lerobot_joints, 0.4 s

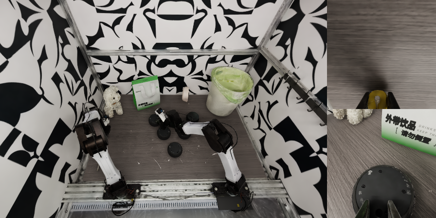R joints 40 130 82 18 -10 -6, 443 109 57, 53 69 -49, 79 -61 0, 23. L joints 27 119 85 -57 -3 28, 334 475 20, -6 1 -100, -2 -100 -1, 22. Camera -129 98 898, 63 -3 -78, -2 -100 2
{"right_j1.pos": 40.1, "right_j2.pos": 130.4, "right_j3.pos": 82.2, "right_j4.pos": 18.4, "right_j5.pos": -10.4, "right_j6.pos": -6.3, "right_grip.pos": 24, "left_j1.pos": 26.7, "left_j2.pos": 118.6, "left_j3.pos": 85.2, "left_j4.pos": -57.1, "left_j5.pos": -2.7, "left_j6.pos": 28.0, "left_grip.pos": 24}

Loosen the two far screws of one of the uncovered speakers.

{"right_j1.pos": 40.3, "right_j2.pos": 130.9, "right_j3.pos": 82.0, "right_j4.pos": 16.3, "right_j5.pos": -10.2, "right_j6.pos": -6.4, "right_grip.pos": 23, "left_j1.pos": 26.1, "left_j2.pos": 111.9, "left_j3.pos": 94.2, "left_j4.pos": -69.6, "left_j5.pos": -1.1, "left_j6.pos": 28.1, "left_grip.pos": 0}
